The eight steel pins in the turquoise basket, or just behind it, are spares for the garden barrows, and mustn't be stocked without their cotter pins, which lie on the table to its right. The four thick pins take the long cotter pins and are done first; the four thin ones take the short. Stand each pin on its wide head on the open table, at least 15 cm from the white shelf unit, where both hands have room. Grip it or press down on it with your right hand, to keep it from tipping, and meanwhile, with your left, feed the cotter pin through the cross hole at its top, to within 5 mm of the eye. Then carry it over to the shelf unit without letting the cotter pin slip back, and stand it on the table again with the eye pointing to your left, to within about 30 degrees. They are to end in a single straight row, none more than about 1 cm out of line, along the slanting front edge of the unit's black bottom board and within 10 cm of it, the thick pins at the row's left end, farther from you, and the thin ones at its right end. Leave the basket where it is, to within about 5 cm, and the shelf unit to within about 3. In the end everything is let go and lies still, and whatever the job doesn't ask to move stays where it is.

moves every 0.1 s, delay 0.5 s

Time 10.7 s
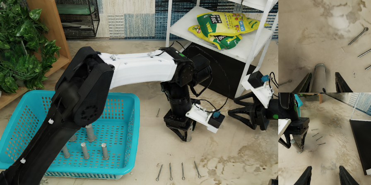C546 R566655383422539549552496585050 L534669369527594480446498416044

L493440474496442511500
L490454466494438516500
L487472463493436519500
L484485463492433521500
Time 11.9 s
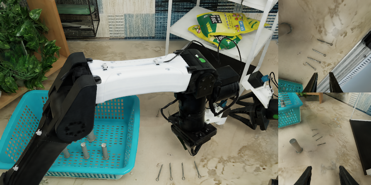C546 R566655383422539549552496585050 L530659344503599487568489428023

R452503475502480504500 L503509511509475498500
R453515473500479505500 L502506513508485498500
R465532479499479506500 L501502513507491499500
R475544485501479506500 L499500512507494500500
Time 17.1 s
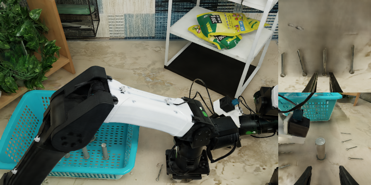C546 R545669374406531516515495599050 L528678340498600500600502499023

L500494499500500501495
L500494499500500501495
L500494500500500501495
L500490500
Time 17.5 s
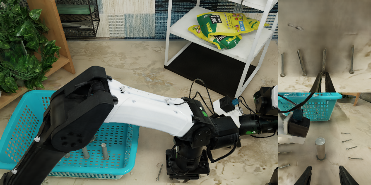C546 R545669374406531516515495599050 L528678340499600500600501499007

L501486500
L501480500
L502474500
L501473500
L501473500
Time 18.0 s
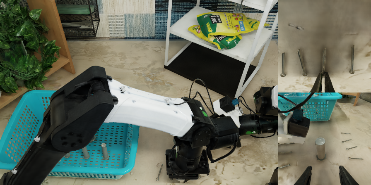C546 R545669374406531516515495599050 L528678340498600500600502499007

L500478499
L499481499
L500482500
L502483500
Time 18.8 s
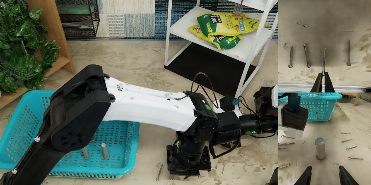C546 R545669374406531516515495599050 L527673340496600500600504499007

R479509499501493500500 L533470525509488447495
R478509502502492500500 L547465530511487438495
R480508503502493500486 L553464531511489440495
R481507505502493500486 L552463530510491444495
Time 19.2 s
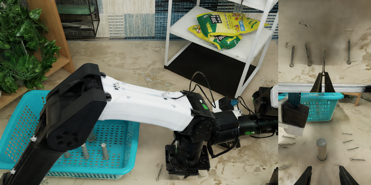C546 R544670374406531514513496599050 L527672340500600501600500500007

R486503509503496500492 L548462528509494455495
R490501510504497500500 L539463524508497465495
R495499510503499500500 L530465520506499475495
R498498509 L522472514505500482495
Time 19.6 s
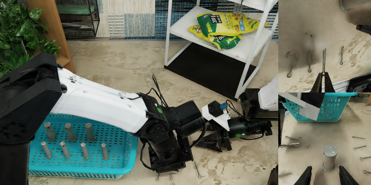C546 R536674371405531502502499600044 L526671346541591510590458512007

R499498509 L514481507503501488495
R499498507 L510486503502502492495
R499498507 L508488501502502493495
R499498506 L508489501502501494495
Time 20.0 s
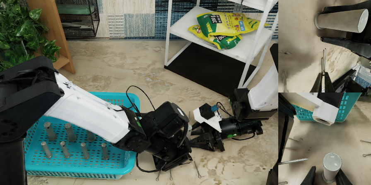C546 R533675371405532498497498600036 L533668352563576516574435515007

R499499504502500500464 L507489501502501494495
R499499502501500500464 L507489501502501494495
R500500501501500500482 L506490502502501495495
R500500501501500500482 L505492501501501496495
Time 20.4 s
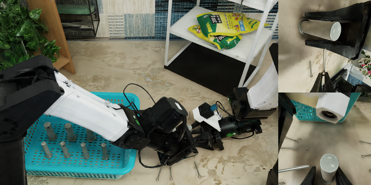C546 R532675372405532498497497600036 L536665354569570518569429514007

R500500500501500500482 L503494501
L502496500
L500497500
hold
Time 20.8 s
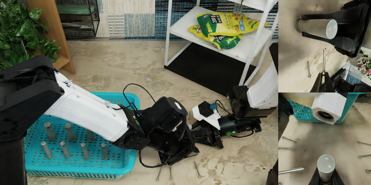C546 R532675373405532499497496600019 L537664354571568518567427514007

hold
hold
R500501499
R500502499
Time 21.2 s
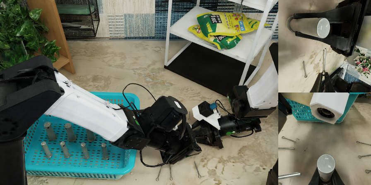C546 R532675373405532499497496600019 L538663354573567518565425513007

R500503499
R500503499
R501503498
R501503498 L499502500
R501503498 L499502500
R501503498 L499502500
R501502498 L499502500
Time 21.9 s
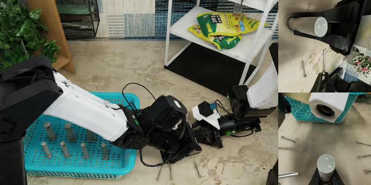C546 R532675373405532499497495600019 L538662354573566518565425513007

R501502498 L499502500
R501503498
R501502498
R501502498
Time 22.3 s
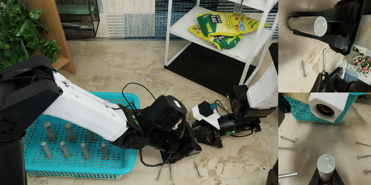C546 R532675374405531499497494600019 L538662354573566518565425513007

R501502498
R501502498
R501502498
R501502499
R501502499
R501502499
R501502499
R501502499
R501502499
R501502499
R500502499
hold
L499501502
L497501505
L497501505
L496501505
L496502505
L497501503
L499500502
hold
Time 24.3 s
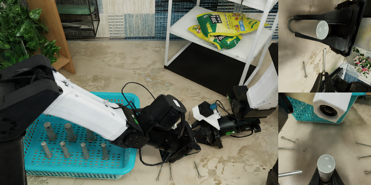C546 R532675373405531499497495600019 L537662356573566518565425513007

L501499499
hold
hold
hold
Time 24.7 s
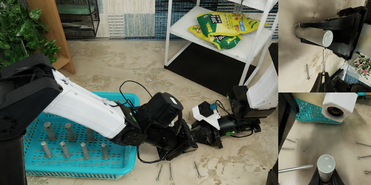C546 R532675373405531499497495600019 L536663357572567518565426514007

L501499500
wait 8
L501499501498498499495
L500499501495495499495
L500500502498498500495
L500500502502501501495
L499500502506505502495
L500500502509507503495
L499500502504503501495
L499500503498498500495
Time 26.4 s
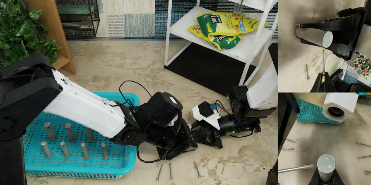C546 R532675373405531499497495600019 L536663357573567518565425515007

L499500503493493498495
L499500502490490497495
L500499502495495499495
L499500502501500501495
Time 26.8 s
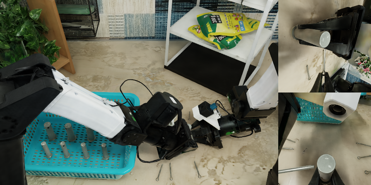C546 R532675373405531499497495600019 L536663357573566518566426508007

L499500502506504502495
L499500502509507503495
L499500503504502501495
L499500503498497500495
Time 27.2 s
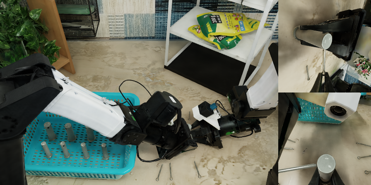C546 R532675373405531499497495600019 L536663358573566518565425514007

L499500503497496499495
L499500503497496499495
L499500503498497500495
L499500503498497500495
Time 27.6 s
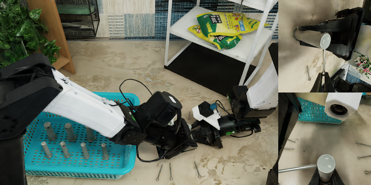C546 R532675373405531499497495600019 L536663358573566518566425509007

L499500503
L499500503
L499500502
hold
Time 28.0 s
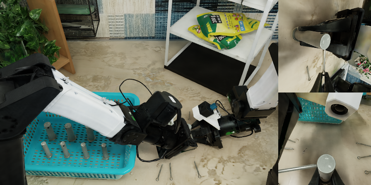C546 R532675373405531499497495600019 L536663358573566518566425510007

hold
L499500501500500501495
L499500502501501501495
L498500503501500501495
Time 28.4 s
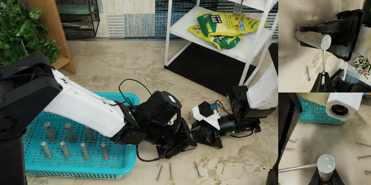C546 R532675373405531499497495600019 L536663358573566518565425511007

L498500504500499501495
L498500504
L498500504
L498500504
L498500504
L498501503
L498501503
L498501502
L498501502
L499501502
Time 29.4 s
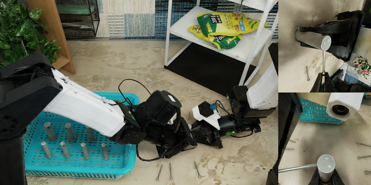C546 R532675373405531499497495600019 L536662359573566518565425512007

L499501502
L499501502
L499501502
L499501502
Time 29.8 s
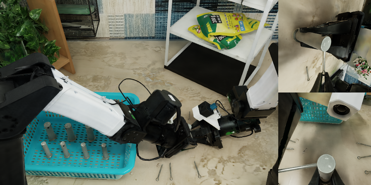C546 R532675373405531499497495600019 L536662359573566518565425513007

L499501502
hold
hold
hold
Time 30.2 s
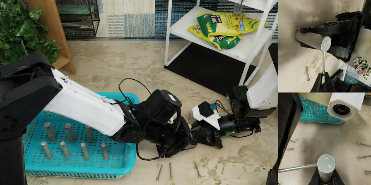C546 R532675373405531499497495600019 L536662359573566518565425512007

hold
L499501503501498500495
L499502505502498500495
L497502511502498500495
L496502517
L496501520
L497501518
R501501501 L499502512
R502501501 L501502506
R502501501 L502502504
R502501501 L502502504
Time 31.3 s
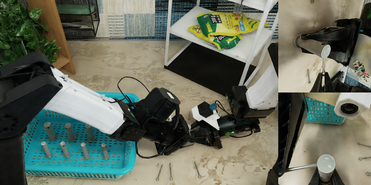C546 R531675373405530498496495600019 L534662363572566521565425513007

R502501501 L502502505
R502501501 L502503506
R502501501 L502503506
R502501501 L502503506
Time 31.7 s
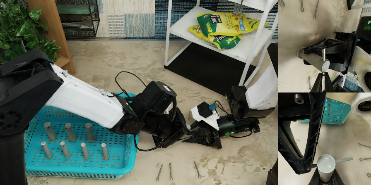C546 R531675373405530498496495600019 L533662368571566523565425513007

R502501501 L502503506
R502501501 L502503506
R501501501 L502503506
R501501500 L501503505
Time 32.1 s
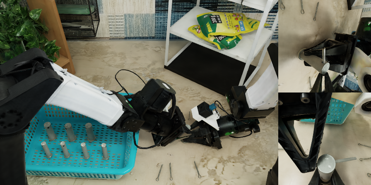C546 R531675373405530498496495600019 L533662368571567521566426513007

L501503504
L501503504
L500503504
R500499500 L501503503501499500523
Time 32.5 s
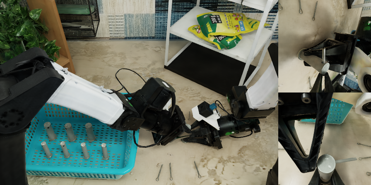C546 R532675373405530498497496600019 L533662368572566519565425512007

R500497500 L501503502501499500523
R500496500 L502502500501499500517
R501495500 L506498490
R501495500 L508498483499504499500
R501495501 L508498481498505498500
R500495501 L506496479497505498500
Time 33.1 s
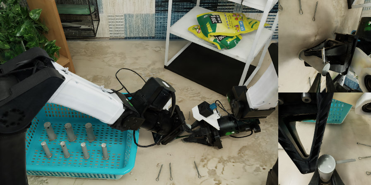C546 R532675373405530498497496600019 L532663371571567522566426513028

R500495501 L504494476497506498500
R500495501 L501490470497506498500
R500494502 L497485464497507498500
R500488502 L487475460498512502518
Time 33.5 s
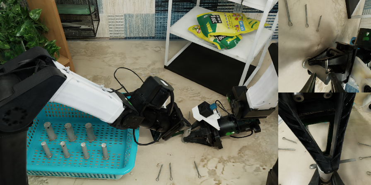C546 R532675373405531498497496600019 L532663374569567527566426514028

R499482503 L481464459500517505518
R496472510502504502490 L471451466503526510510
R493462517503508505490 L460447472505533515500
R487458533504519507490 L451450478506538520500
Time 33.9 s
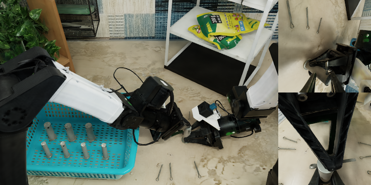C546 R532675372405532498497497600019 L531663373569567528566426514028

R482459547505527508490 L446456476506541522500
R477461560506533509490 L438475469505544525500
R474458572508537509490 L431489465503546526500
R474456579511540510490 L428501465503546526500
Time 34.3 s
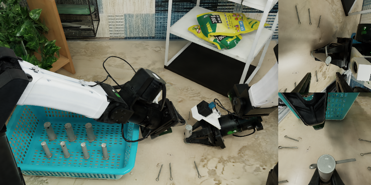C546 R534672372408539501501500600019 L521651371565572525574433501046

R475455581513542510490 L429502468503546524500
R476458580514543510490 L435509471504546521500
R478462580514543509490 L440515476506546520500
R478458584516544509490 L447524479507544519500
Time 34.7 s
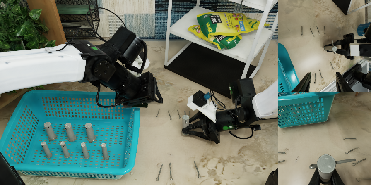C546 R531670380414544526530503595019 L503639376551584519585455471046

R478454585517544510490 L450533479507543519500
R479452583518544510490 L464528480505536514500
R480454580517544510490 L477519485504529509500
R482458574516543509490 L495505489504521502500
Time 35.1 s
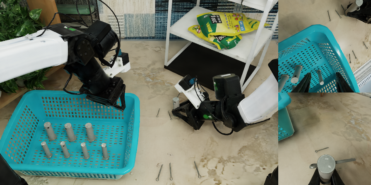C546 R526670395430548554561500579019 L482644376532594511581479445046

R484464569514543509490 L506498490502514497500
R488469554512535509490 L511495489501509495500
R492472541510528509490 L512495487499506494500
R495474524509517509490 L513495485498505493500
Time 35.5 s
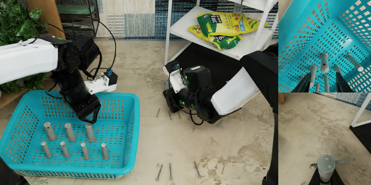C546 R520668417465546582590491543019 L462656374511599508558501419046

R494475517509510509490 L513495485498504493500
R490475512510504509490 L512496486497503493500
R485474512510501510490 L511498488497503495500
R482472513511499511490 L509501490497502496500
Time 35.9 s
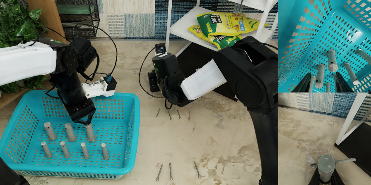C546 R517665433498541591599487508019 L460657376509599512551506414046

R481472513511499511490 L505502493497501498500
R482472512511498511490 L501500496
R485475511510499510490
R490483509508499508490
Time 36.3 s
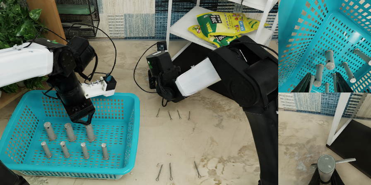C546 R520666433507542590599484499019 L462655374513598512549504413046

R493491508506499506490
R495504506505499504490 L499499502
R497513505503499503490 L500499502
R497519505503499503490 L500499502
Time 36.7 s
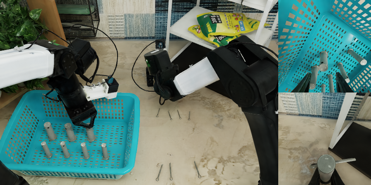C546 R517663435505538592599489499019 L463655372515598509548501412046

R498520506503499503490 L500499502
R498517506503499503490 L500499502
R499514506504499503490 L500499502
R499507506504499503490 L500499502
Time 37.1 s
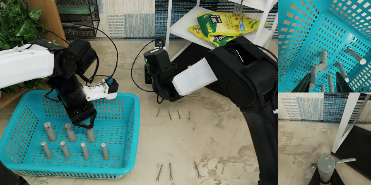C546 R516663436505536593600492498019 L463656372515598509548501412046

R499503506504499504490 L500499502
R500500506504499503490 L500499502
R501501505503499502490 L500499502
R501500504 L500499502
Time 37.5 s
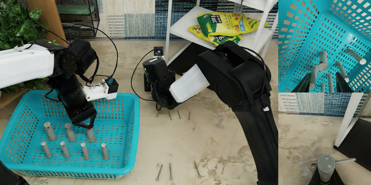C546 R516673436505537593600491499019 L463656372515598509548501412046

R502501503 L500499502
R502501503
R502501503
R502500503
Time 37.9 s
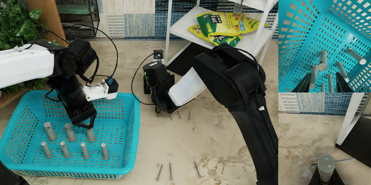C546 R515675437504534594600493499019 L463655372515598509548501412046

R502501502
hold
hold
R502500500
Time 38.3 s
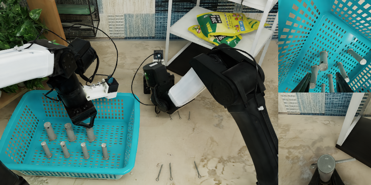C546 R515675438504534594600494499019 L463655372515598510548501412046

R502500500
R502501499
hold
R501500499500500500525 L500503500
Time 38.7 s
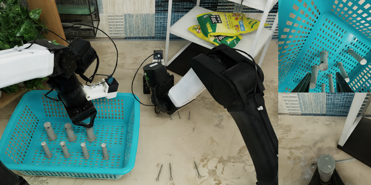C546 R514675438502533594600494500019 L463655372515598510548501413046

R501501499500500500525 L499506500
R501501499499500500521 L499513500
R502504498 L498520499
R502505497 L497527497499500501494
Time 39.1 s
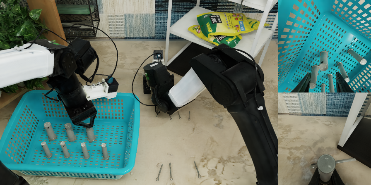C546 R514675438502533594600494500019 L463655372515598510548501413046

R502505497 L497531496498501501494
R502502490 L498529497
R502497485 L498527498
R502488476 L498521498
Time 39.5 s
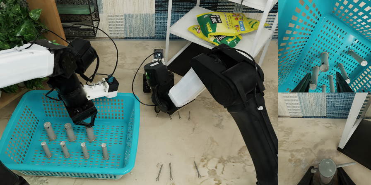C546 R514673439502531595600495500043 L463656373516598511548502413046

R501474472 L498518498
R508470466502498502507 L498514497
R516471464503495503507 L498512496
R535476463502491503500 L497511495497501501500
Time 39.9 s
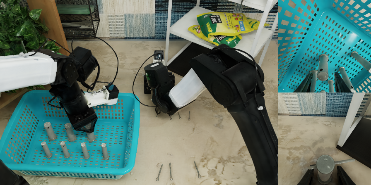C546 R515676437502533594600494500043 L463662372515598510548502413041

R545479466503488504500 L496511494497501502500
R552478469503485504500 L496511494497501502500
R551476471505482505500 L496511493497501502500
R546475470505479505500 L496510494497500501500
